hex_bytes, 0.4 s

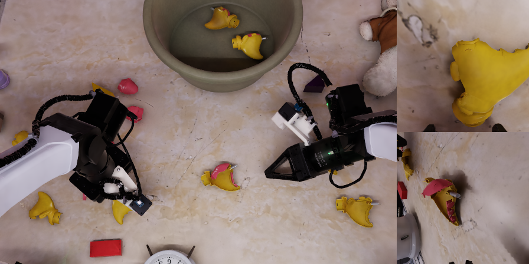R 114 802 250, -81 58 -12, 52 79 33, 10. L -209 822 239, 1 100 -1, -64 0 -77, 46. Camera 850, -4 92 39, 100 4 0

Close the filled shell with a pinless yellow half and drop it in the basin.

800800800800800800E688008018298068078089D1
